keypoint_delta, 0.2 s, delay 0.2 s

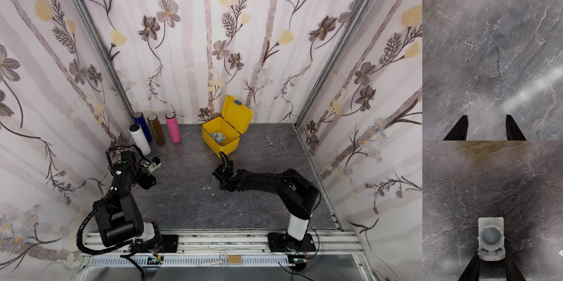R 102 877 414, 1 90 44, 100 0 -2, 28. L -302 818 399, 20 94 28, 82 0 -57, 41. Camera 897, 1 77 63, 100 -1 0

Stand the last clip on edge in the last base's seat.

R501500501460500501536501500 L500500500503499498496499503
